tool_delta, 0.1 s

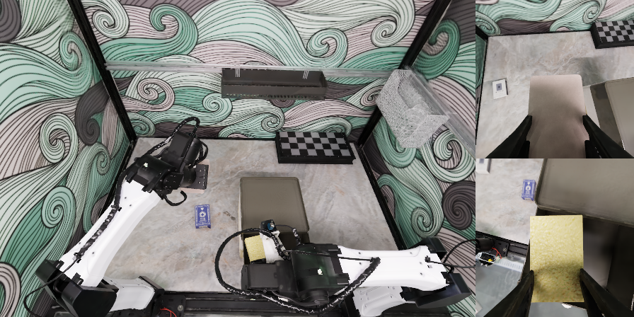R 92 642 201, -16 88 45, 96 4 27, 62. L -115 587 445, 12 78 61, 99 -5 -13, 58. Camera 877, 2 75 66, 100 -2 0

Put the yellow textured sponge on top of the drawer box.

R545513485512502486496 L500500500500500500495
